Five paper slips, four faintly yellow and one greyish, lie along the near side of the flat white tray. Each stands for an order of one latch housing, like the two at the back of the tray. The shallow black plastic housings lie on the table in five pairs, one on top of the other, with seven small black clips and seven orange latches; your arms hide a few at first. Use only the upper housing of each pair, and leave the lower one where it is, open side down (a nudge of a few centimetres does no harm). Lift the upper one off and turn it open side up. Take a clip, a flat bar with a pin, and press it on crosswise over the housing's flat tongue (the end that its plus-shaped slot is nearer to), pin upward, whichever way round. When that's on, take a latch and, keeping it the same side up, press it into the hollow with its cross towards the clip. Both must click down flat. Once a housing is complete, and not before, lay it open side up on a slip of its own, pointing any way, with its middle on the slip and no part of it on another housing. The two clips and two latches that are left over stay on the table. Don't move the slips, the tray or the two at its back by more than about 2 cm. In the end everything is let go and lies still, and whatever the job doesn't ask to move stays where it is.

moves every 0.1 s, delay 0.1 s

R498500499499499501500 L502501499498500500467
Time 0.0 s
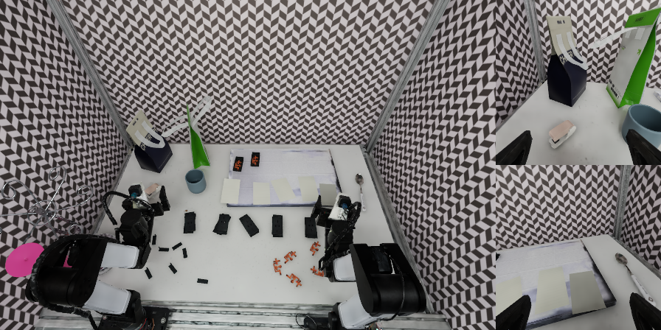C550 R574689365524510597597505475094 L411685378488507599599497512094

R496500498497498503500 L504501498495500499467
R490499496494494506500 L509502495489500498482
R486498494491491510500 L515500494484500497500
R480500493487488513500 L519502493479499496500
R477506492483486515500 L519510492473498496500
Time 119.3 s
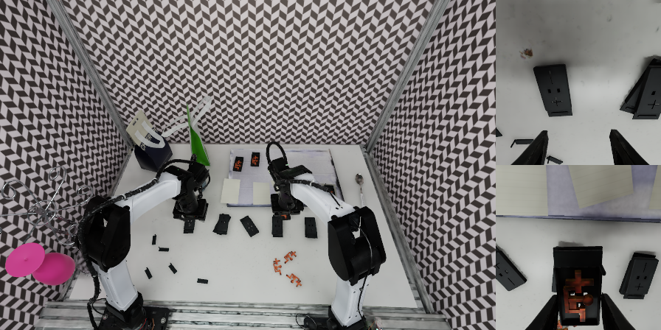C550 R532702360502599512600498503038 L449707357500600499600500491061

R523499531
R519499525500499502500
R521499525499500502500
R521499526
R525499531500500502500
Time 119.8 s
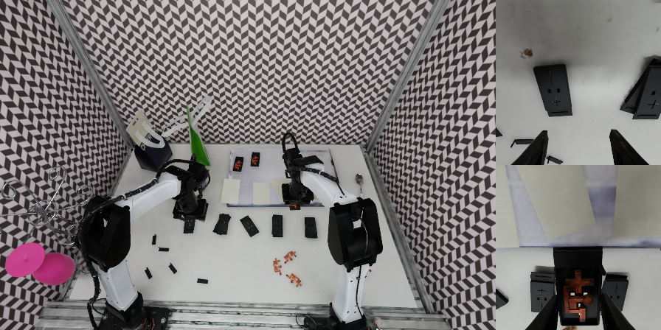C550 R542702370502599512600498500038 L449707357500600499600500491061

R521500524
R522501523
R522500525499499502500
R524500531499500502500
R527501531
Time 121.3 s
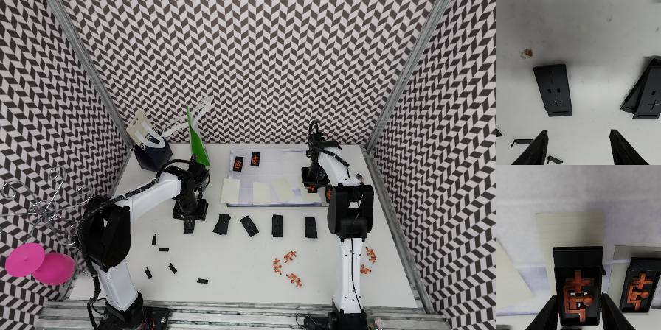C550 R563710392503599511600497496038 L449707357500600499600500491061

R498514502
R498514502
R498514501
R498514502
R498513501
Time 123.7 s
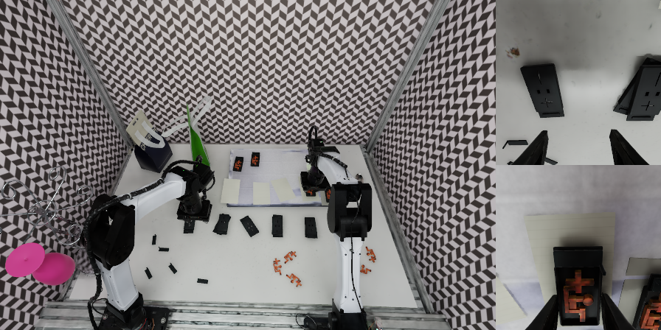C550 R562716392501599511600500497038 L454709357499600498600501490061

L537500501
L526499500
L521499500
L519498500
L519498501
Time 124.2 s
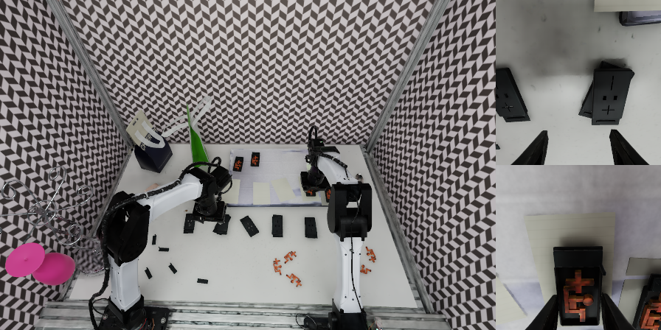C550 R562716392501599511600500497038 L466710356499600498600500490061

L518499500
L516499499
L513498499
L513498500
L514498501
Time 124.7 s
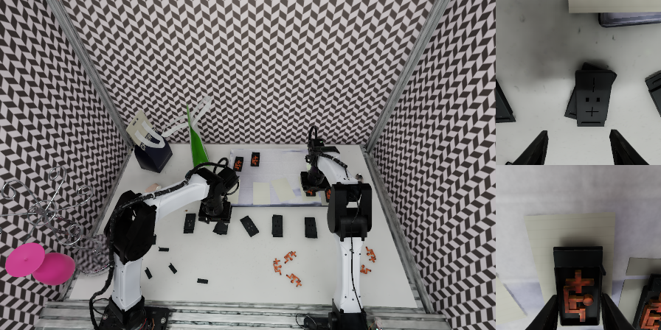C550 R562716392501599511600500497038 L470710356499600498600501491061

L513498501
L511498500
L507498499
L506498500
L506498500
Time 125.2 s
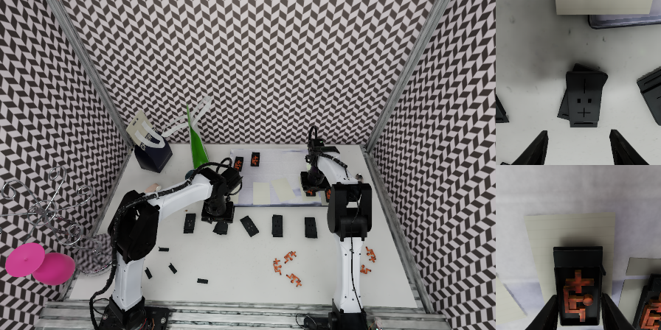C550 R562716392501599511600500497038 L472710356499600498600501491061

L506498500
L505498500
L503499500
hold
hold
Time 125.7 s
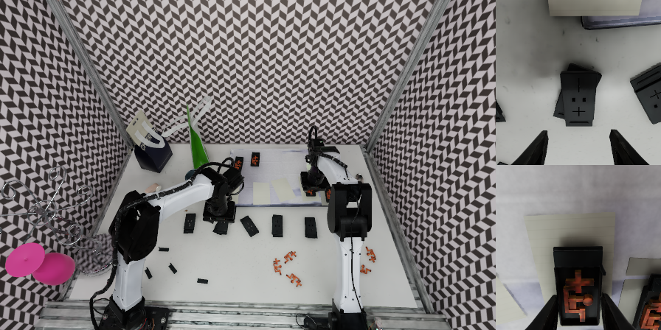C550 R562716392501599511600500497038 L474710356500600499600500491061

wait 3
L500503501
L500507501
L500512501
L500516501
L500517500
L499517499
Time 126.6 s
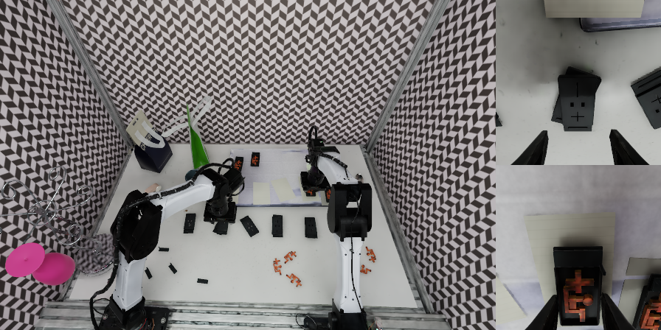C550 R562716392501599511600500497038 L474712356500600499600500492061

L499515500
L499512500
L498512499
L498513499
L497513498
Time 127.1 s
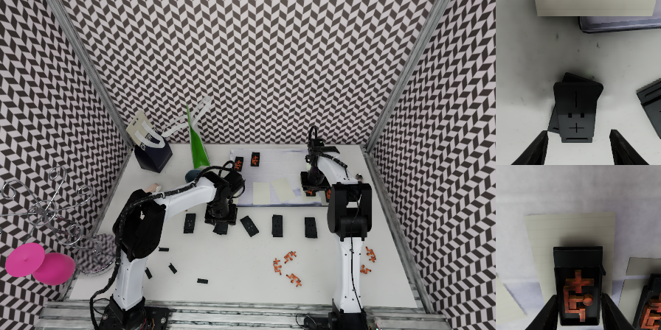C550 R562716392501599511600500497038 L475715356500600499600500492061

L498512499
L498509499
L498507499
L497506498
L497506498
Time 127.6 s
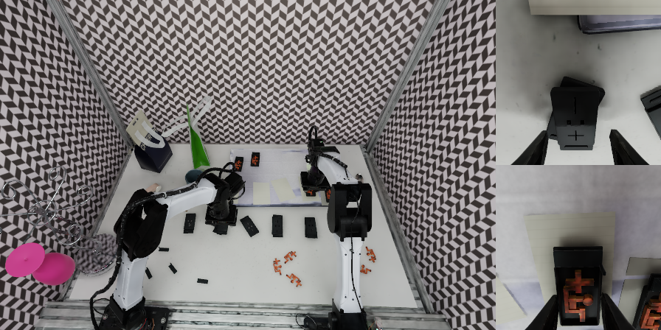C550 R562716392501599511600500497038 L475717357500600499600500492061

L497505498
L499502500
hold
hold
hold
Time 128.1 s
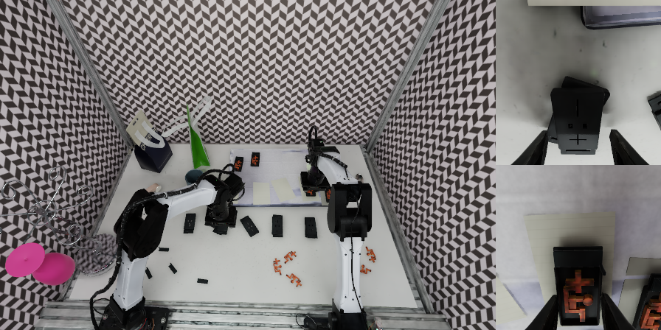C550 R562716392501599511600500497038 L474719356500600499600500492061

hold
R500499500500500500518 L499500500500500501495
R500499500500500500518 L499500500500500501495
R500499500501500500511 L499500500500500501494
L500500499500500500494
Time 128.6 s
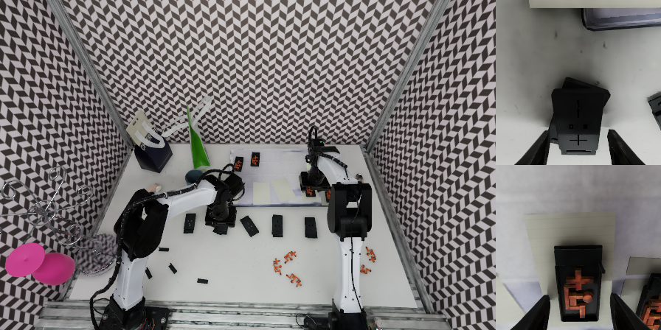C550 R562716392501599511600500497055 L474719356499600499600501492057

L500500499500500500494
R500498502 L500500499500500500494
R500497502 L500500499500500500494
R500497502 L500500499500500500494
R500497501 L500500499500500500494
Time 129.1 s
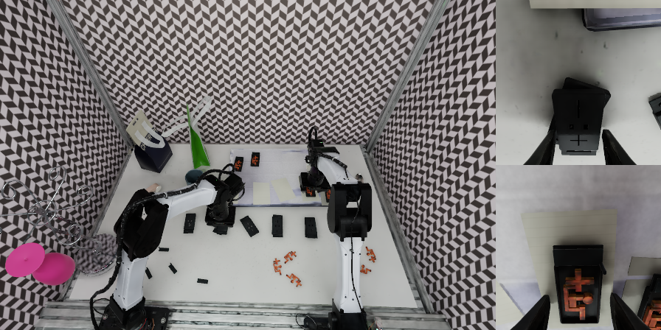C550 R562717391501599510600500497055 L474719356499600499600501492046

R500496502 L500500499500500500494
R500496501 L500499500500500500494
R500496501 L500499500500500500494
R500496501 L501499500500500500494
R500497501 L501499500500500500495
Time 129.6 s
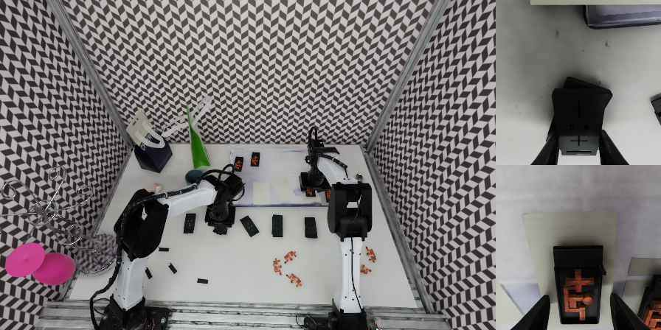C550 R562717392501599511600500497055 L474719356499600499600501492038

L500499500500500500495
R500496500 L501495500500500500507
R500492500 L501491500
R500481500 L500480500
R500470500 L501469501
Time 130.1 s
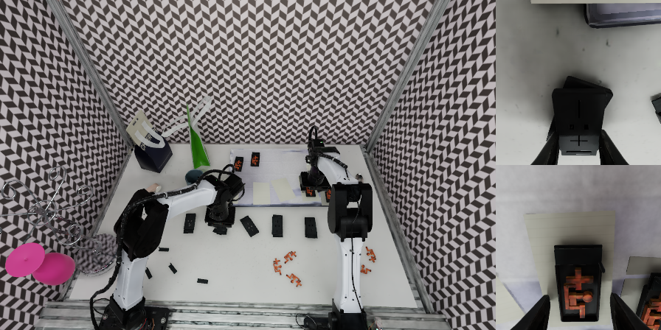C550 R562716392501599511600500497055 L474719356498600499600501492038

R498459500 L503459501501500497500
R497455497499500502500 L503454500501500495500
R492461490498500506500 L503456496501500489500
R488470484496500509500 L506459494500500483500
R479485475495499514516 L508465492500500477500
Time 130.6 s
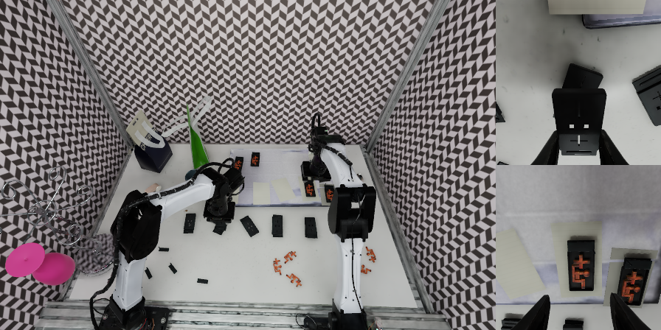C550 R561701393499599515600502497055 L474709355501600498600499492038

R473491473495499518516 L509474490499500473500
R467494471496499523509 L511480492499500470500
R462494474498499527500 L516479494500501468500
R459494476499500529500 L520476497502501466500
R458493478499500530500 L522474498503502465500
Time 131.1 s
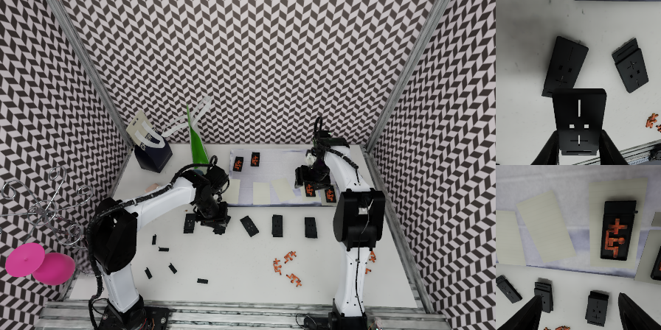C550 R551697382477597510597524498071 L474704349526596493596473496038

R458491480500500531500 L522472498504502464500
R457490480500500531500 L522471499504502463500
R457490479500500532500 L522470498505502463500
R456488480501500532500 L522468499505502463500
R456487480501499532500 L522467499505501463500
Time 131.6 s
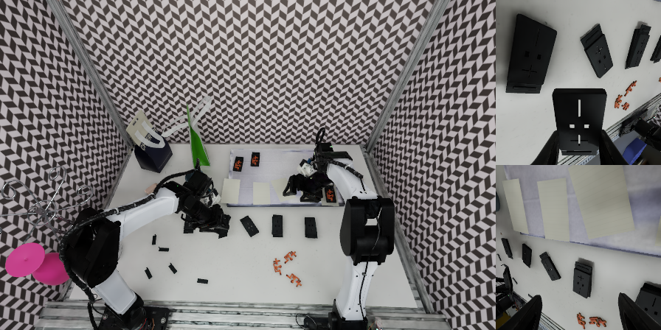C550 R538696371446584509584555496071 L477702345557582491582443499038

R456486481501499532500 L521465500505501462500
R454485481501499533500 L520464500505501462500
R453484480501498533500 L519462500506501462500
R454483480501498533500 L519460500506501462500
R456481481502498533500 L517458500507501462500
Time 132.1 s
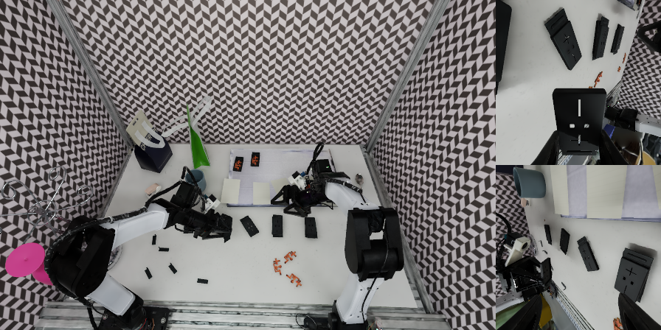C550 R523694360421560509560580495071 L481700341582557491558418504038

R457480481502498533500 L516455500508502461500
R458479482502498533500 L515453500509502461500
R460477484503498533500 L514452501510502463500
R462475486504498532500 L512455500509502465500
R466472490505498529500 L509460499509503471500
